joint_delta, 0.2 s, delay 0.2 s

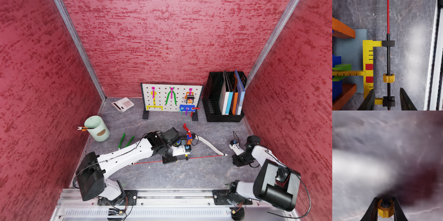R joints -27 76 35 -44 -4 -41, 184 -389 14, 10 2 -99, 24 -97 1, 21. L joints -55 86 69 -51 10 28, 169 9 142, 7 -39 -92, -100 -9 -4, 38. Camera -111 64 879, 63 -2 -77, -1 -100 2

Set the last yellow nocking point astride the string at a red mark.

R532471582402499497479 L604541605394487489512
